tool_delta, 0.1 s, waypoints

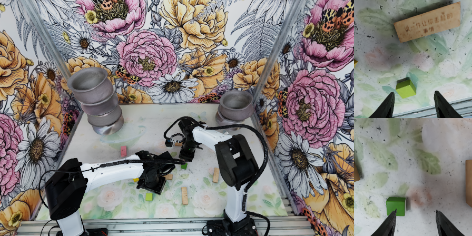R 43 812 455, -20 98 4, 24 1 97, 55. L -101 806 288, 1 100 0, 94 -1 -34, 55. Camera 862, 0 75 66, 100 0 0

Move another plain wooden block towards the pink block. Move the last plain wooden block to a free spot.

R527575493504509483497 L548509496501499585496
